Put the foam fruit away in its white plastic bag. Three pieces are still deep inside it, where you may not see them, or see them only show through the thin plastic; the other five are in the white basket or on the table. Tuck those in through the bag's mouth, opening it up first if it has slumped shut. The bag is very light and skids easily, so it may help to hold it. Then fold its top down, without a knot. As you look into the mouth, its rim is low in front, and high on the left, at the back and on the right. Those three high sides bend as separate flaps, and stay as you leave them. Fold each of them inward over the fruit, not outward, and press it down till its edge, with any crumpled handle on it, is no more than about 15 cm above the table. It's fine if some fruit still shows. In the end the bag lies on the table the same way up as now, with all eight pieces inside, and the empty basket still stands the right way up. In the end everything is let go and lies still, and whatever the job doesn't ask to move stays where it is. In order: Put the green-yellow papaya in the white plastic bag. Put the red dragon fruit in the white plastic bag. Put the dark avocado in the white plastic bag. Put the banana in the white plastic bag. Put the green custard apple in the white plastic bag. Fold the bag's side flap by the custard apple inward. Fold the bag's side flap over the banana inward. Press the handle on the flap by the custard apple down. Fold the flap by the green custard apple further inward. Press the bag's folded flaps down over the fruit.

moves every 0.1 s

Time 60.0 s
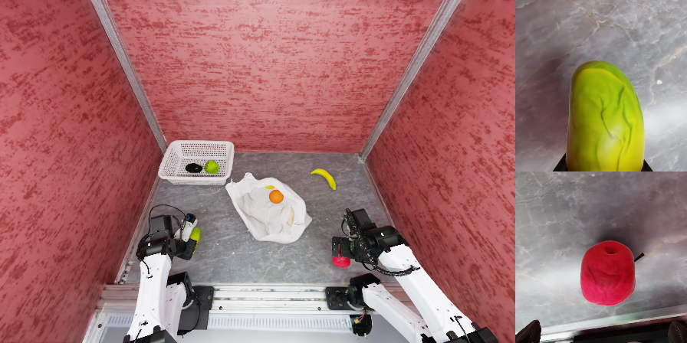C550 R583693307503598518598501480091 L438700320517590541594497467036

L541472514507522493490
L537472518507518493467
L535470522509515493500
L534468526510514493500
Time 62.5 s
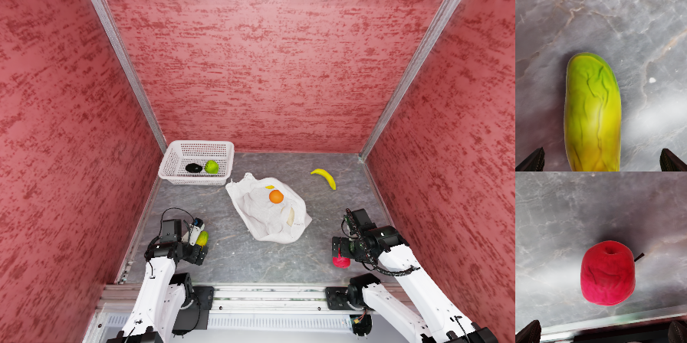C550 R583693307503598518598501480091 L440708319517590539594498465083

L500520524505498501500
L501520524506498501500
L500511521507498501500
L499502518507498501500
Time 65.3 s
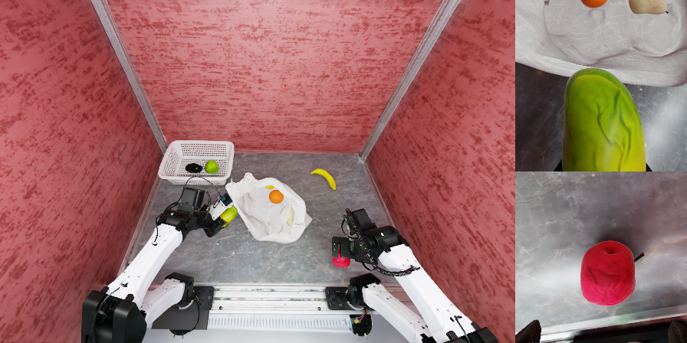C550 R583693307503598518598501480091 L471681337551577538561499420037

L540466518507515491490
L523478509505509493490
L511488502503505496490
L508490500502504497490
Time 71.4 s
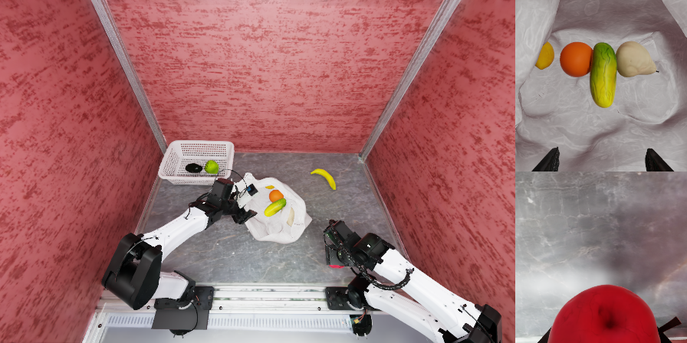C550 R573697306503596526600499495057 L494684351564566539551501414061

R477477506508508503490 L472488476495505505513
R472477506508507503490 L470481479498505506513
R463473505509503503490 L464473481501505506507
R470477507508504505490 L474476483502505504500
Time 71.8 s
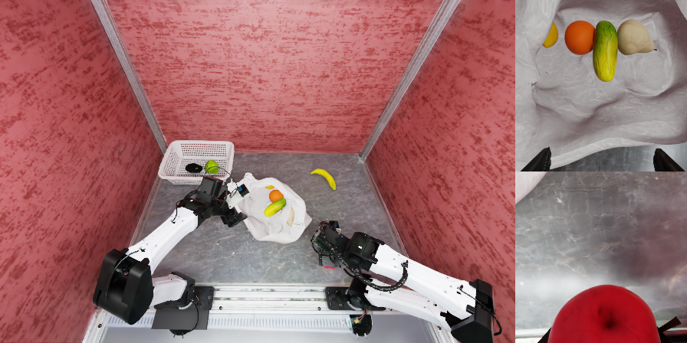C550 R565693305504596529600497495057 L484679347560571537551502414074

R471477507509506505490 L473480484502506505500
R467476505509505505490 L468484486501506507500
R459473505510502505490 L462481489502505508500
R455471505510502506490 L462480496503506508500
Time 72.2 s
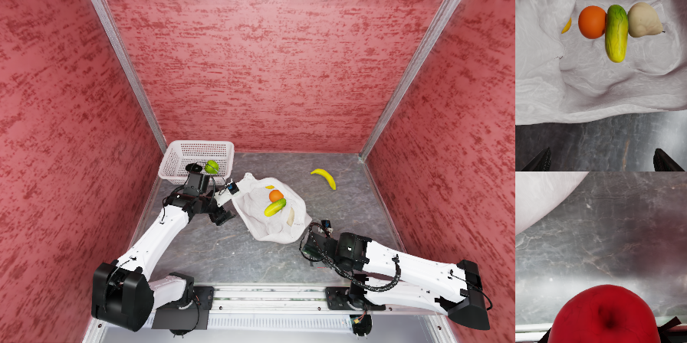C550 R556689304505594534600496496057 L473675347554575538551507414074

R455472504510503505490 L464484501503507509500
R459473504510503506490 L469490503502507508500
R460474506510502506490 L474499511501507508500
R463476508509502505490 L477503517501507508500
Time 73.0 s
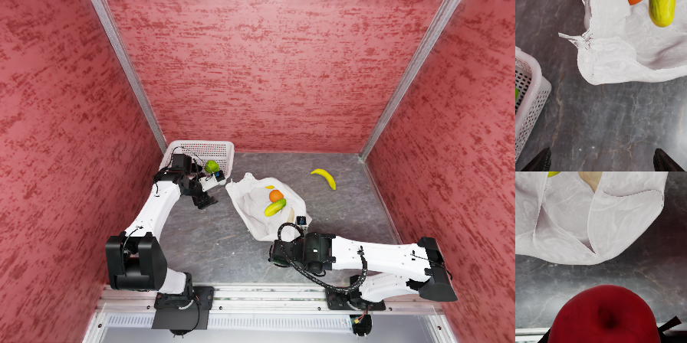C550 R534681306504589546600496497057 L455674363542582539543519412074

R470482513510501505490 L480501522503503507500
R469483516512501506490 L480502522503503508500
R467483519513501506490 L478501525504503508500
R460481522515501507490 L474502533504503509500
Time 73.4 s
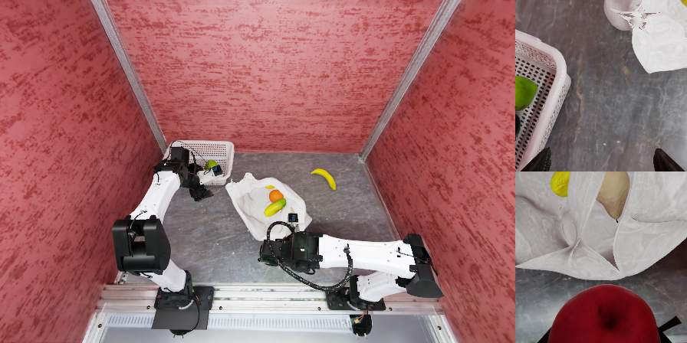C550 R529679310506585552600495497057 L451676371538584540541524412074

R466483518513501507490 L478502524503502507500
R466482520514501508490 L478502524503503508500
R466482523515502507490 L477501527504503508500
R460482527516502508490 L474501534504503509500
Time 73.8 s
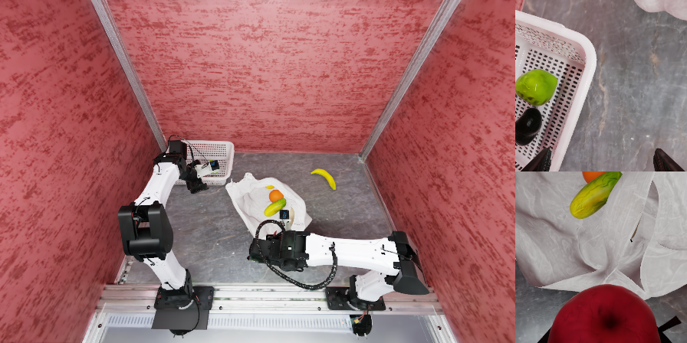C550 R520678315505579561600496496057 L444677383531585542537530412074

R466484523514501507490 L478503524503502507500
R468483525514501507490 L478503523502502507500
R467481527515501507490 L477502526503502508500
R461481531517501507490 L473501534503502509500
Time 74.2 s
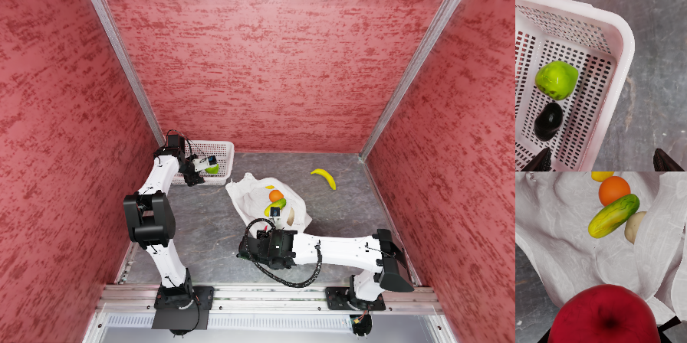C550 R512677321504572569600499495057 L438679393525586544534535413074

R468483526514501506490 L478503523502502507500
R478484518510501506490 L477504522501502507500
R486483511507500505490 L476505523501502508500
R489484509506500505490 L472504532502502509500
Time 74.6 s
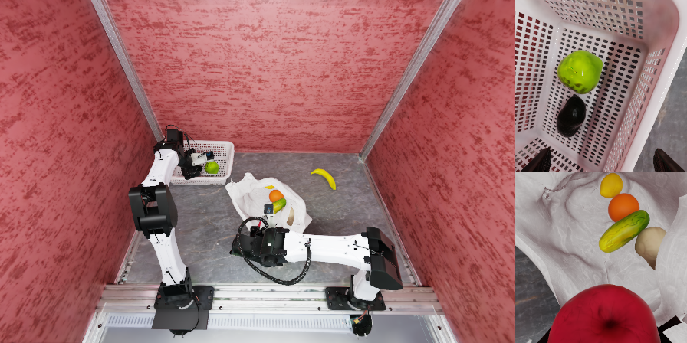C550 R508677324504568573600500495057 L431680403520586547530540414074

R489485508505500505490 L477505521500501507500
R489486507505500505490 L476509518499501507500
R491488506504500505490 L475510519499501508500
R494493504503500503490 L473511525501502509500
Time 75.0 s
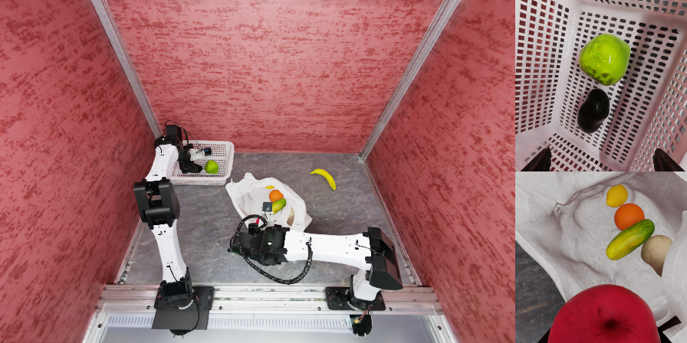C550 R506674326501565576600504495057 L425682413513586549526545415074

R498497502 L476511518500501507500
L479512512499501506500
L481510510499501505500
L482508511500501505500
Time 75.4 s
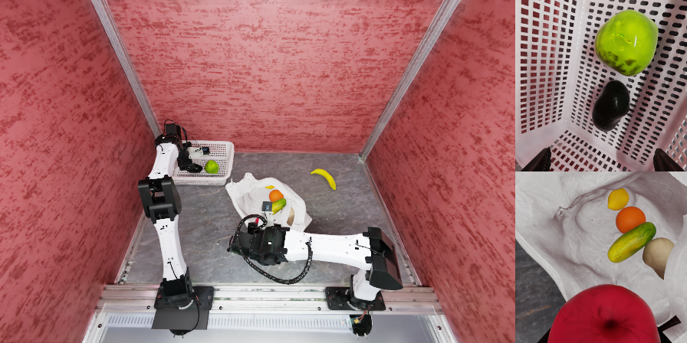C550 R505673326501564577600504495057 L421686419509586550523547415074

L483509508499501505500
L485508505498501504500
L487507503498501503500
L488506502
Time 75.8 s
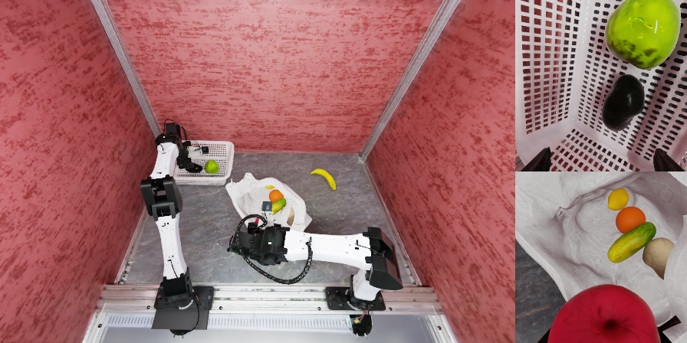C550 R505673326501564577600504495057 L417688423505586551521549415074

L488506500498501502500
L488506501
L488507501499501502500
L490506499
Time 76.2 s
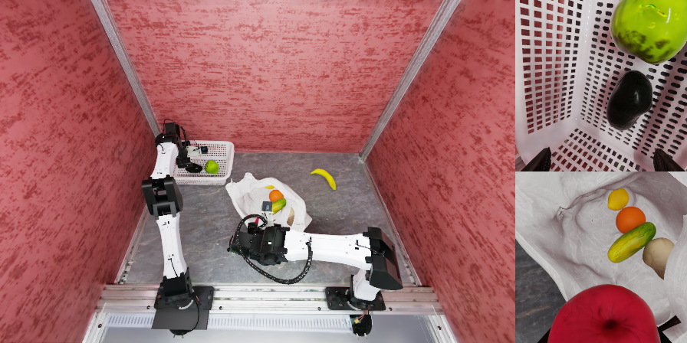C550 R505673326501564577600504495057 L416689425504586551520550416074

L492505497
L494504497
L494504497
L494504497
L494504497
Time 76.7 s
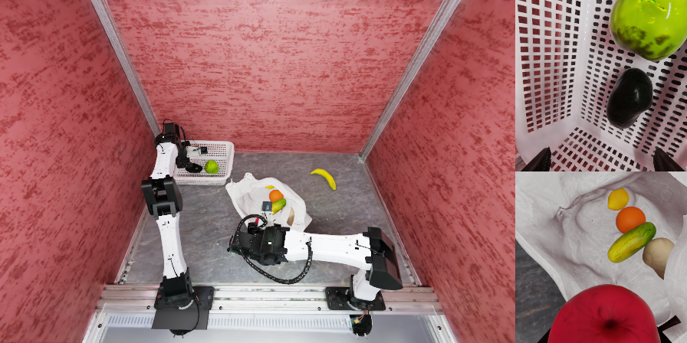C550 R505673326501564577600504495057 L415689425504586551519550415074

L495504498
L497504498
L500504498
L501504499
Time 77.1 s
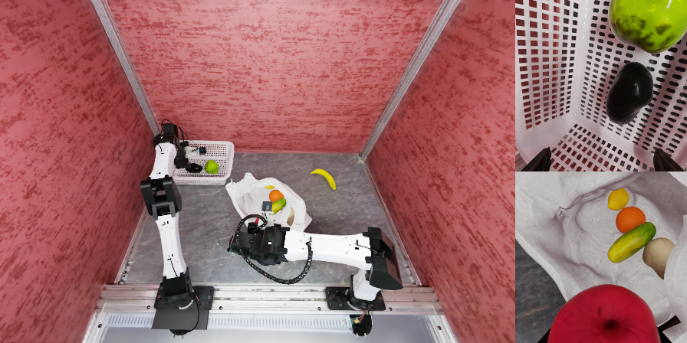C550 R505673326501564577600504495057 L413690425503586551518550415074

L502503499
hold
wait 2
R499508512503504502490 L502505501499504499500
R497515526506507504490 L502510502499507497500
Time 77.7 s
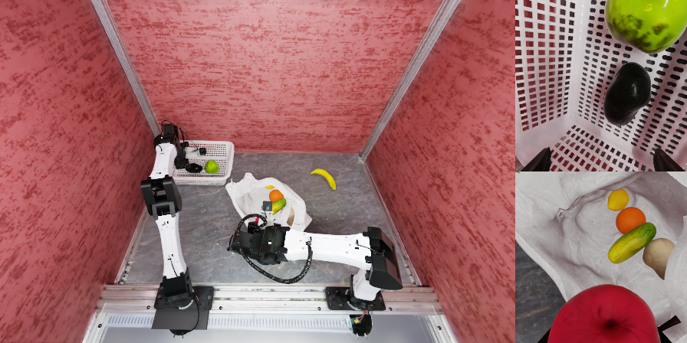C550 R505673328501564577600506494057 L414691425504586550517549414074

R496522537509510506490 L503515503499511496500
R497522528508508504490 L502509501499509496500
R496525528509507503490 L502505501500510496500
R494523531511508505490 L504502503501511496500
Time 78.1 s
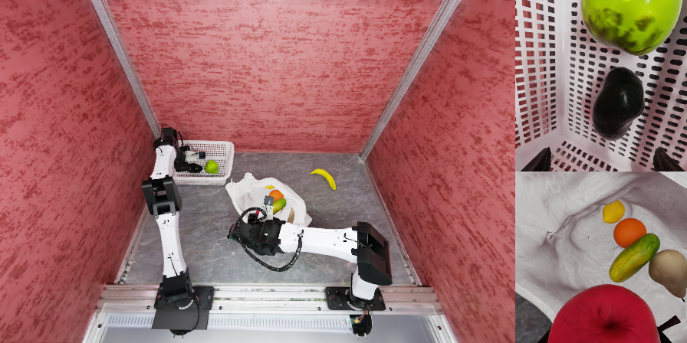C550 R505678338505559581598513485057 L413697425511587547512546412074

R494526537512510506490 L505504504501513495500
R496530542513511506490 L505509502500512495500
R497529542514511507490 L505512500499511496500
R497526539514510508490 L506512498499509496500
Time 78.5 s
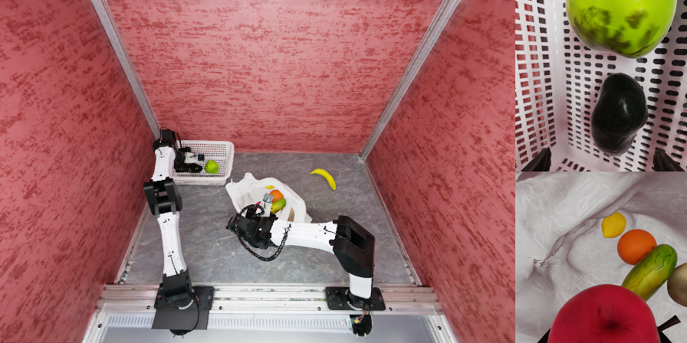C550 R504687350511550586595521476057 L414702427518587546504546411074

R497525538515509509490 L506509501500507497500
R498526538516509510490 L506508502501505497500
R499525535515508509490 L504507503501503498500
R499525535516508509490 L504509504
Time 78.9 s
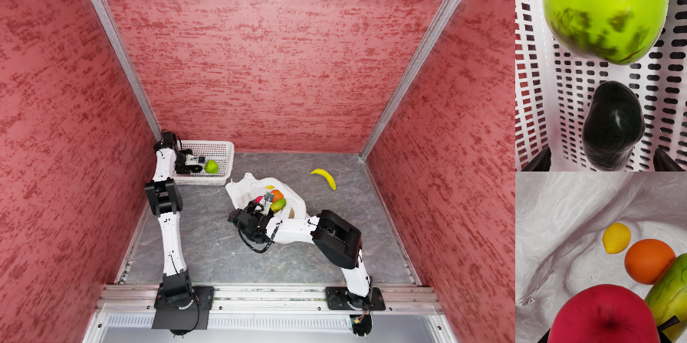C550 R504694362515540590590532471057 L415705427521587545501546411074

R500524536517508510490 L504513505
R500519530515507509490 L504515504
R502520531511504506490 L505518505
R502519533507502504490 L506519506
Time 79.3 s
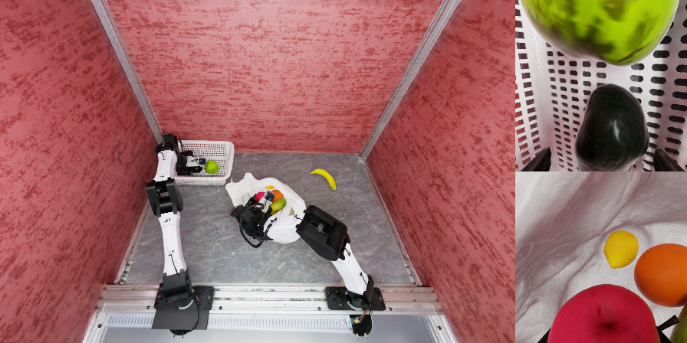C550 R504701373519530593585542469057 L414710428521587545501546411074

R501519536504501502490 L506515505
R500520538 L506511503
R496515525 L505505503500501498460
R495513512500496500490 L506503503501501498460
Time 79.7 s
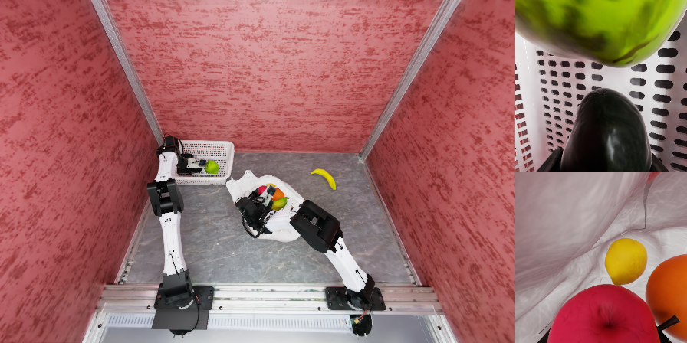C550 R507704384522527594584544467057 L414713429521587545501546411050

R493510502500496500526 L506504503500501498460
R493509499500496501526 L507504502500501498460
R494510499499497501523 L506503502500501498460
R494512498499497500500 L506502501500501498460
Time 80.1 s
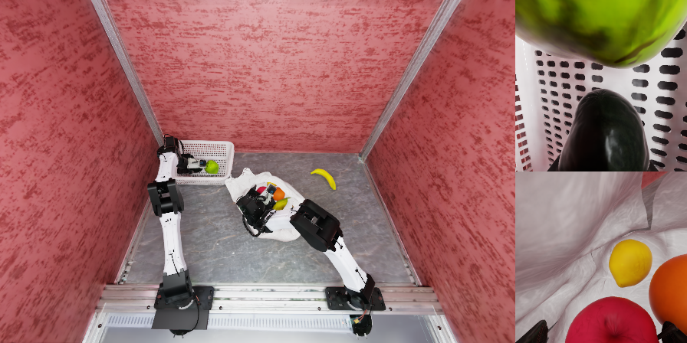C550 R506704385521527594584545468082 L414714430521587545501546411044

R494505484498497499500 L506502501
R494495471 L506502501
R494485459 L506502501
R497479466 L504502501
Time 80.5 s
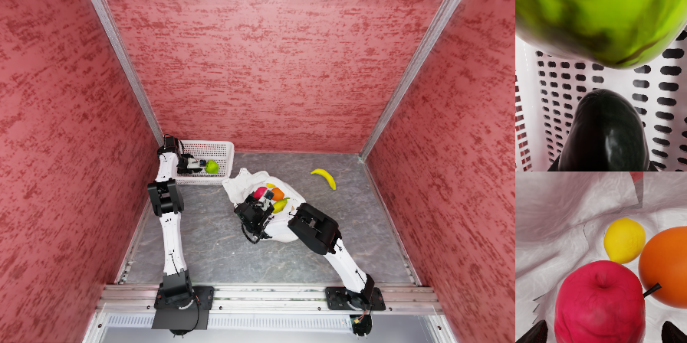C550 R504708378518529594586541470082 L414714430521586546501547411044

R500467468500500500500 L504502500
R505464469498499498500 L503501500
R508466467496499496500 L503501499
R506460462493495492500 L503489495
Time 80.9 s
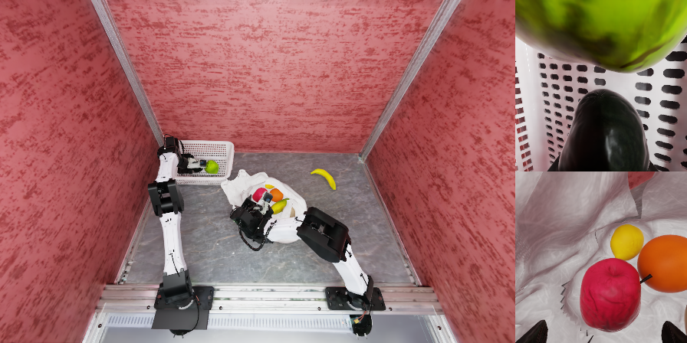C550 R501698368514532594588539474082 L415714430522586546501547412044

R506458459489492489500 L502477492
R509453461486489486500 L503459486
R511450463484487484500 L504441481499499500490
R514443472482486484500 L505424476500497499490
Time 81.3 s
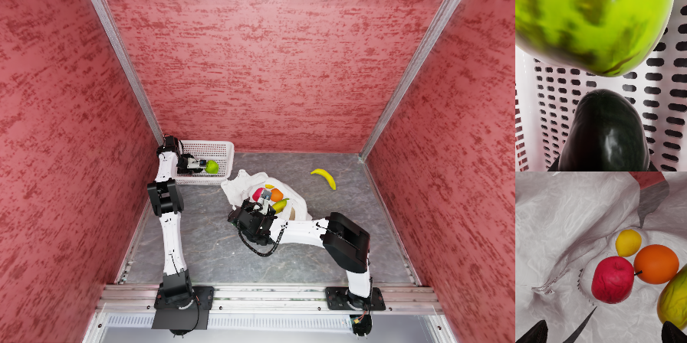C550 R501684357507542591594527480082 L416711427524587542502543410044

R512458481486489487500 L503430483502497500490
R514454484486488486500 L504425483504496500490
R522456489484486484500 L508431478503494499490
R528449493482484483500 L513432471501493498490
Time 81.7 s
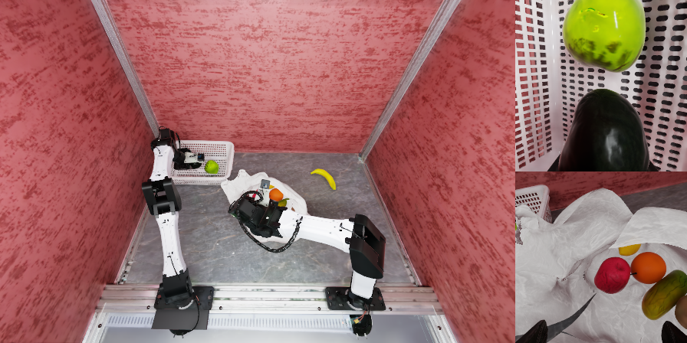C550 R502670354501553585599514491082 L417697421524588542506542409044

R537451501485486487486 L518439464501493496490
R545461507488489490486 L520446463502493495490
R541479505490491492492 L517459468502493495490
R538491507491492493500 L515464474504494495490
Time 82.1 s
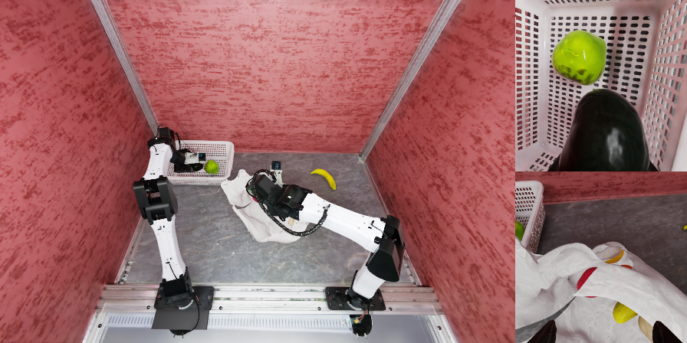C550 R514659358498562578600506498068 L423688409527588539513536408044

R537495510492492496500 L514468476504494495490
R541496513493493497500 L516470472503494495490
R533495509495494499500 L513468480505495497490
R529495509497494500500 L514467480506495497490
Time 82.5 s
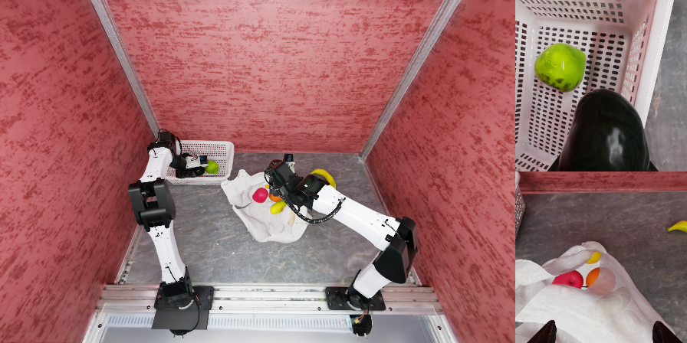C550 R526659364499568573600501500068 L428686400530588537520532407044

R529497511497493500500 L515470477505495496490
R534499514497493501500 L517472470504495495490
R528496512498495501500 L513472478505496496490
R526497511499494502500 L513471478505496496490
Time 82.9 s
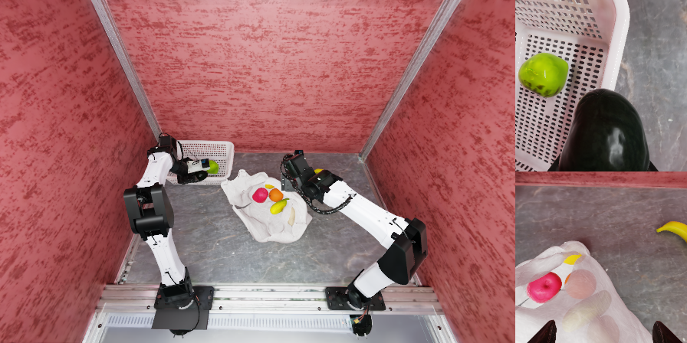C550 R537661369498572570600500503068 L432684392533587536525529408044

R525498512499493502500 L514473477504495495490
R531502515498492502500 L518476469503495494490
R525498512499494502500 L514476476504496496490
R523500511499494502500 L514475477504496496490
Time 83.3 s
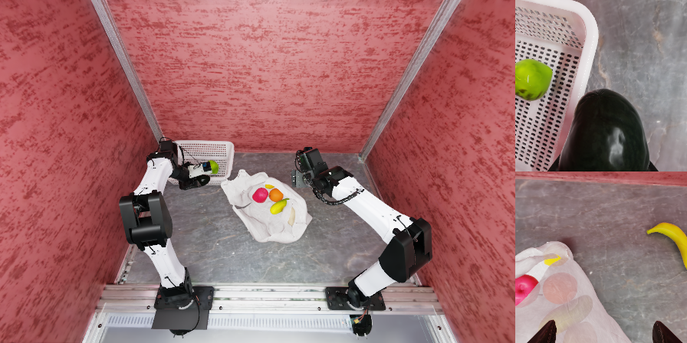C550 R547664375496575566600500506068 L437682383536586535530525408044

R521504511499493502500 L515476476504496496490
R527509514498492502500 L518479468502495494490
R523508511499495501500 L514479475503496496490
R521511512498494501500 L514478476504496495490
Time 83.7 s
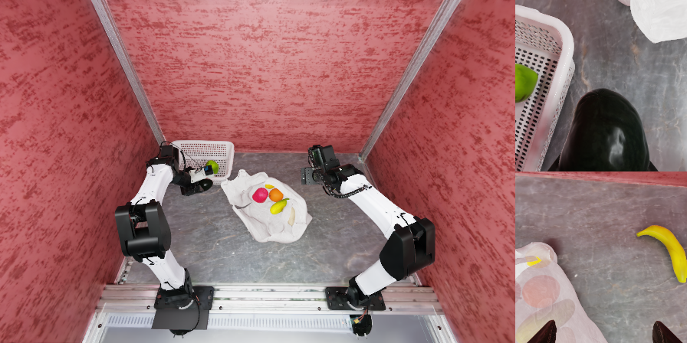C550 R557666379494576565600500510068 L441680375539585535535521409044

R520516514498493501500 L514480474503495495490
R525523517496492501500 L518482467501495494490
R522519513497495501500 L515481474502496496490
R521517513497494501500 L516481475502496495490
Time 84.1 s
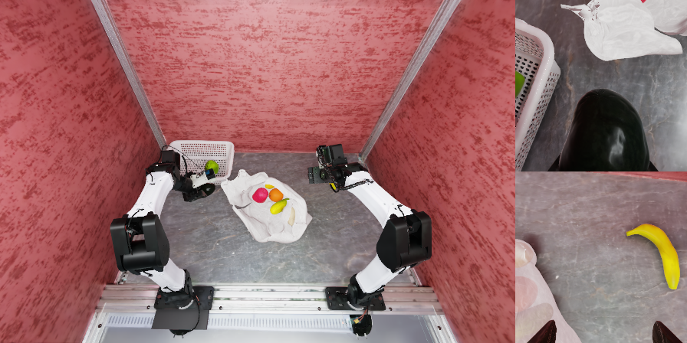C550 R566673384492579561599500513068 L446678367542584535539518410044

R520516513498493501500 L517485473501495494490
R525519517497493501500 L521488468500495494490
R521514514498495501500 L517486475502496495490
R521511516499494501500 L518486479502495495490
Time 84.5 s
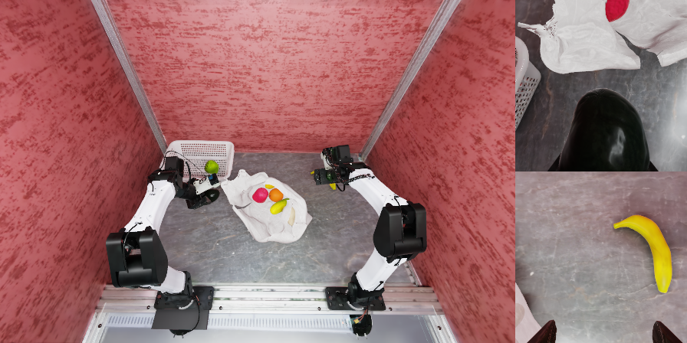C550 R575681388491583555599500516068 L452677359546583533543512411044

R520506519500493501500 L520488479502495494490
R524507523501493501500 L524490475501494494490
R520506518501494501500 L519489481502495495490
R522509516499494501500 L520488485503494495490
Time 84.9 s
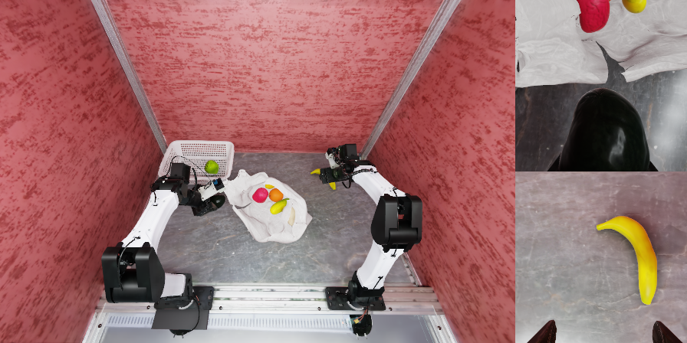C550 R583686393489584553598500520068 L459677352549581532547507412044

R521509518499494501500 L522491486502494494490
R524510521499494501500 L526493483501494494490
R520510513498495502500 L520491488503494495490
R518510509497495502500 L517490492504493495490
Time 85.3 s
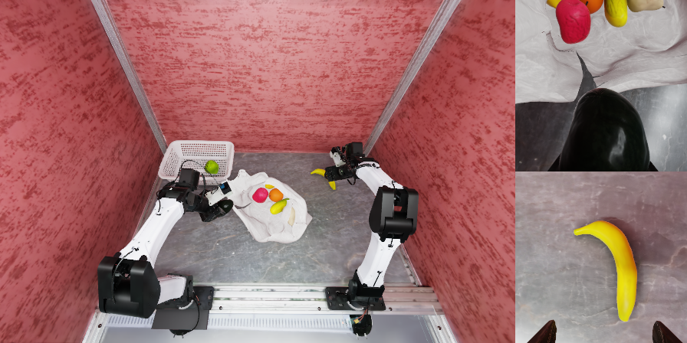C550 R592691400488585551597499524068 L467678346553580530549500413044

R513507507497495502500 L514491495504493496490
R511505507498495502500 L513492495504494497490
R510505505498496502500 L510492497504494498490
R508505503497497502500 L506492499505494499490
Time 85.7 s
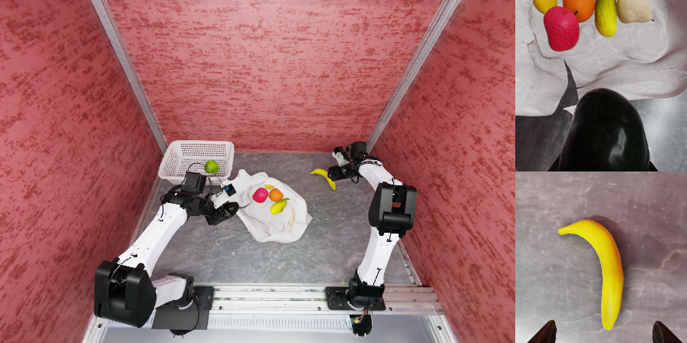C550 R596694403487586549596499527068 L473678343555578529551496414044

R506503502498497502500 L503492500506495499490
R504502501498498502500 L502492501506495500490
R504502500498498502500 L502492501506496500490
R505501501498498503500 L502492501507496500490
